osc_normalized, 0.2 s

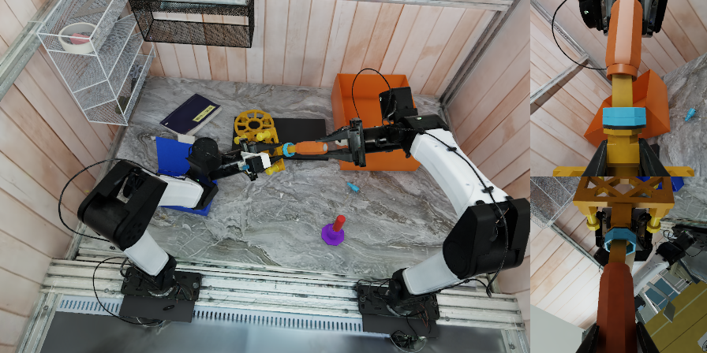R 268 -72 293, -11 97 -20, -67 -22 -71, 29. L 298 27 226, 34 -94 8, -68 -30 -67, 22. Camera -186 33 894, 52 3 -85, 7 -100 1

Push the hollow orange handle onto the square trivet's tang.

[-0.002, 0.009, 0.008, -0.082, 0.025, -0.016, 0.62, 0.000, 0.000, 0.000, 0.000, 0.000, 0.000, 1.00]
